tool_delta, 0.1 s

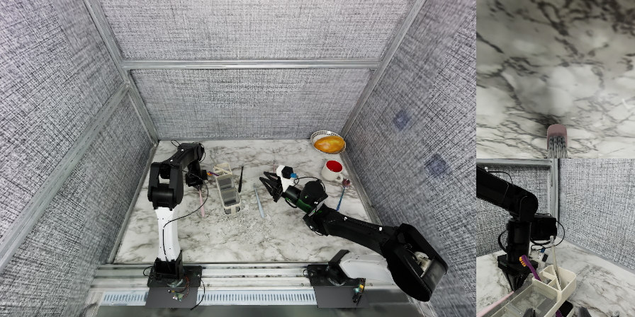R 96 604 417, -79 -5 61, 61 0 79, 26. L -202 826 503, 4 98 -18, 97 1 24, 6. Camera 853, -1 76 65, 100 1 0

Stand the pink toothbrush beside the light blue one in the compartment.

R500500500500500500501 L484488432499528500494
